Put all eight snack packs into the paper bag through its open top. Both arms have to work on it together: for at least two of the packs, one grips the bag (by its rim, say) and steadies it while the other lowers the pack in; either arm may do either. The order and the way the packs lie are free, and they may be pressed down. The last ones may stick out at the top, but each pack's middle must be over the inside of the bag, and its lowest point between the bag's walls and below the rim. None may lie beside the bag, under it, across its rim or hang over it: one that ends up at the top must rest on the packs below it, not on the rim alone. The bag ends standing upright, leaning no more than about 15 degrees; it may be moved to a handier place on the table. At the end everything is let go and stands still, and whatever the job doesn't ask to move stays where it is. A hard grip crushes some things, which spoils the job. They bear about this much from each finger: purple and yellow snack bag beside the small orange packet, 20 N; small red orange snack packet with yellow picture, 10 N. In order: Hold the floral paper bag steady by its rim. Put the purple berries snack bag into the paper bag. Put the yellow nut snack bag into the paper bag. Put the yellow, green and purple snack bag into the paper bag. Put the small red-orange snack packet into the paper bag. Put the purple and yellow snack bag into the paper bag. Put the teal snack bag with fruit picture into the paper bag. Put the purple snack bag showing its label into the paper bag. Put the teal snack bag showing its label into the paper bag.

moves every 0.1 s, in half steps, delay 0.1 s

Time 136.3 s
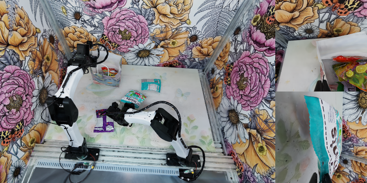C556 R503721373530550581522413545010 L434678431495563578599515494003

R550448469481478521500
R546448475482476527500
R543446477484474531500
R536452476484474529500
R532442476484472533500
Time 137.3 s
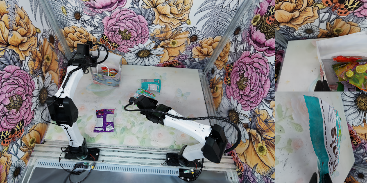C556 R524697364494566575537432563010 L434678431495563578599515494003

R502442476486466529500 L519490479509500507498
R490436477486464531500 L535478458517500513498
R487428479486464533500 L542472445521498517498
R485410483489464539500 L554468434526498522498
R479402481491462541500 L556470432526498522498
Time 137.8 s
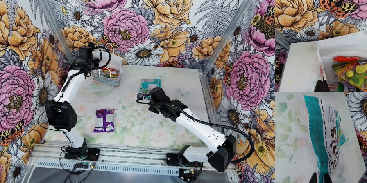C556 R530688363477572566539445574010 L438675426492556582598521495003

R475408480491462539500 L548474435525498520498
R470406478491460539500 L548478433525498520498
R466404478491460539500 L549480429525498520498
R465410482491460539500 L548482433523498519498
R461410483489458539500 L544486435523498519498
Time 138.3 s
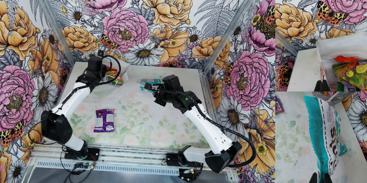C556 R531672364456569558541458581010 L449671414485540590593536499003

R461406479487456541500 L542488435523498517498
R462412476489460539500 L534490442521498515498
R457412481491458541500 L533492446519498513498
R451414485489456545500 L531494446519498513498
R446444498490460537500 L532496442521498513498
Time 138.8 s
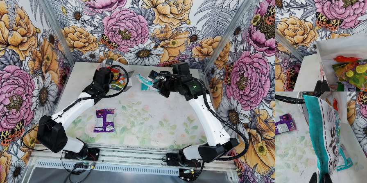C556 R529657367438563546537473589010 L458671405482526595588547504003

R444476500496468528500 L532496442521498513498
R444506500499472520500 L532496442521498513498
R444514508503478518500 L532496442521498513498
R435524524505480518500 L517494457515498509498
R430530537507482518500 L504490472510498503498
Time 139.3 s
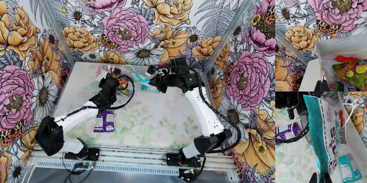C556 R524659371430561537532481593010 L466672395480513597583555510003

R444512528509484517500 L495488482506498500498
R444510530509486517500 L493488484506498498498
R442510534511488517500 L493488484506498498498
R442510532511486515500 L491488485506498496498
R440526538509488513500 L491488487504498496498
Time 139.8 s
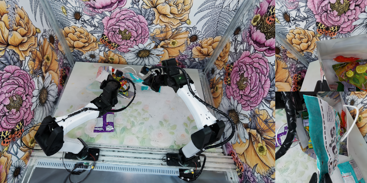C556 R516668378428560535531482594010 L467673394480511597582556510003

R443532542509488511500 L495486490
R450532539507490510500 L504486494504504494498
R454540539505492508500 L512486497503508492498
R464532530503492508500 L508488499503504492498
R467516522507492508500 L496490502504498494498
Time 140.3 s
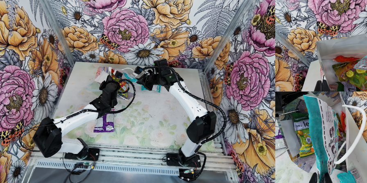C556 R509676386427559534529482594010 L467673392481511598581557509003

R473504514507492510500 L490488503504494494498
R473502510507492510500 L490488503504494496498
R475500510507492510500 L492488503504496496498
R475502510505492508500 L494488500504496498498
R472504508505490508500 L494488500
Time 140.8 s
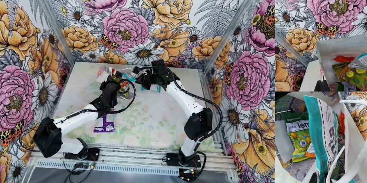C556 R507679390427559535530481594010 L468673392482511598583556509003

R474504506505490508500 L494490502
R476500506505492508500 L494490502
R478500505505492508500 L494490502
R482498503503492508500 L496490502
R484494501503492508500 L498490502
